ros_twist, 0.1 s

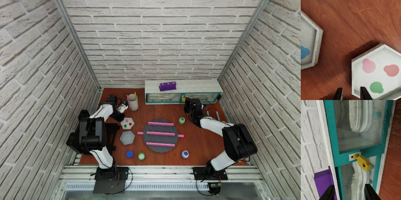R 459 -214 151, 92 2 -38, -39 2 -92, 38. L 362 294 54, 23 -13 -96, -51 -86 0, 24. Camera -117 65 879, 63 0 -78, 0 -100 0

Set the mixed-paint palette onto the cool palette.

right_twist: {linear: {x: 0.000, y: 0.000, z: 0.000}, angular: {x: 0.00, y: 0.00, z: 0.00}}
right_gripper: {position: 0.038}
left_twist: {linear: {x: 0.012, y: -0.007, z: -0.057}, angular: {x: 0.00, y: 0.00, z: 0.00}}
left_gripper: {position: 0.024}
